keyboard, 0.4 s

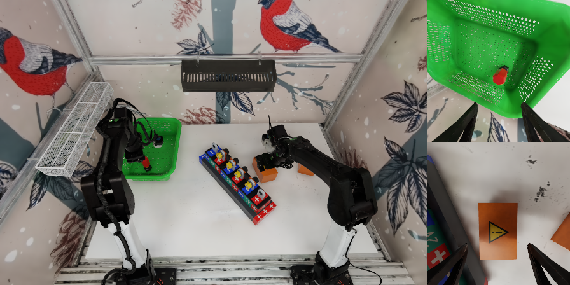R 243 790 534, -9 93 34, 96 -1 28, 90. L -316 722 543, -4 95 30, 27 29 -92, 66. Camera 887, 0 77 64, 100 0 0

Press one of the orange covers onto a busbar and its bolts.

L> f1
